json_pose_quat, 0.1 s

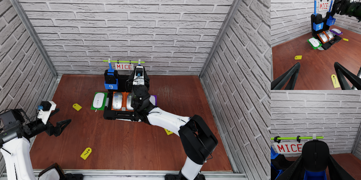R 448 -72 326, 99 -7 11, -7 -100 -2, 56. L 239 292 244, 72 -57 -40, -62 -78 0, 91. Camera -119 -43 881, 63 -1 -77, 0 -100 2
{"right": {"position": [0.448, -0.072, 0.326], "rotation": [0.019, 0.667, -0.029, 0.745], "gripper": 0.056}, "left": {"position": [0.239, 0.292, 0.244], "rotation": [0.179, 0.790, -0.278, 0.516], "gripper": 0.091}}

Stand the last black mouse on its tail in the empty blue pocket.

{"right": {"position": [0.452, -0.070, 0.294], "rotation": [0.026, 0.688, -0.022, 0.725], "gripper": 0.050}, "left": {"gripper": 0.092}}
